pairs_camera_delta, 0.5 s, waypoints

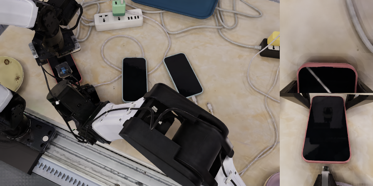R -188 -2 771, -37 -35 86, 88 -42 21, 9. L -253 -120 827, -16 20 97, 89 -40 23, 75. Camera 702, 0 -45 -89

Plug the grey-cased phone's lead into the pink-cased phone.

R: position x=-3 y=-5 z=+1 rotation rx=+0.1 ry=+0.0 rz=+0.0 grip=-9 | L: position x=+0 y=+0 z=+0 grip=-9
